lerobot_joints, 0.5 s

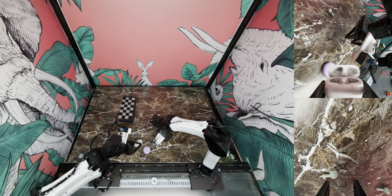R joints 52 101 65 -53 4 -81, 200 -64 51, 7 -3 -100, 72 69 3, 33. L joints -48 20 17 -29 11 -46, 121 117 138, 40 -75 -53, -33 -66 68, 49. Camera -121 62 880, 63 -1 -77, -1 -100 1
{"right_j1.pos": 52.0, "right_j2.pos": 101.2, "right_j3.pos": 65.4, "right_j4.pos": -52.8, "right_j5.pos": 4.2, "right_j6.pos": -81.4, "right_grip.pos": 36, "left_j1.pos": -48.2, "left_j2.pos": 20.0, "left_j3.pos": 16.8, "left_j4.pos": -29.0, "left_j5.pos": 10.6, "left_j6.pos": -46.1, "left_grip.pos": 53}

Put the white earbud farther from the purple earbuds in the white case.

{"right_j1.pos": 51.9, "right_j2.pos": 101.5, "right_j3.pos": 66.0, "right_j4.pos": -56.4, "right_j5.pos": 5.2, "right_j6.pos": -80.5, "right_grip.pos": 37, "left_j1.pos": -48.0, "left_j2.pos": 20.0, "left_j3.pos": 16.2, "left_j4.pos": -30.0, "left_j5.pos": 11.0, "left_j6.pos": -46.0, "left_grip.pos": 8}
